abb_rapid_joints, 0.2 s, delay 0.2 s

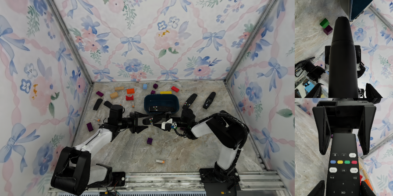R joints 33 107 35 69 -48 -47, 278 23 139, 15 99 -5, 72 -8 69, 44. L joints -17 74 34 7 55 -104, 262 80 166, 21 -93 -31, 70 -8 71, 62. Camera -118 68 882, 61 0 -80, -3 -100 -2
T_ROB_R: MoveAbsJ [33.4,106.9,34.9,68.8,-48.1,-47.1], vmax, fine, tool0;
T_ROB_R: g_MoveTo 44.4;
T_ROB_L: MoveAbsJ [-16.9,74.2,34.3,6.6,55.0,-103.9], vmax, fine, tool0;
T_ROB_L: g_MoveTo 62.1;

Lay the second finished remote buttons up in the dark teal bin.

T_ROB_R: MoveAbsJ [29.0,94.5,36.2,46.9,-52.9,-49.6], vmax, fine, tool0;
T_ROB_R: g_MoveTo 0.1;
T_ROB_L: MoveAbsJ [-8.8,64.4,36.7,-16.1,52.5,-96.0], vmax, fine, tool0;
T_ROB_L: g_MoveTo 62.7;
